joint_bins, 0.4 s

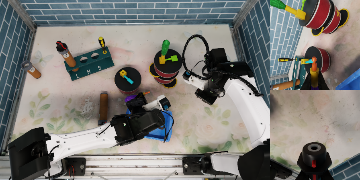R joints 6 85 72 -73 5 -45, 266 -291 138, 7 -6 -100, 78 -62 10, 20. L joints -69 98 63 -14 -50 21, 263 -33 148, 86 -12 -49, -49 -39 -78, 14. Camera 10 -12 845, 37 1 -93, 0 -100 -1

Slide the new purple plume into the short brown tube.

132 136 144 115 124 95 22 124 153 145 165 130 180 33
